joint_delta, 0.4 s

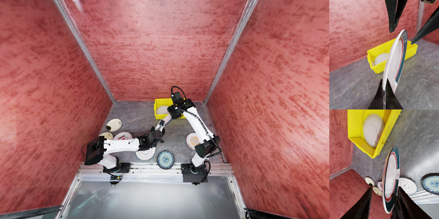R joints 26 96 109 -75 -8 83, 333 -113 296, 35 32 -88, -73 -50 -47, 45. L joints -69 89 55 12 -53 -3, 274 -34 242, 94 -23 -23, -29 -92 -27, 5. Camera -129 -65 924, 63 0 -78, 1 -100 1

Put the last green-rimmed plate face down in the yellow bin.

R505492470539505510489 L500500500500500500495
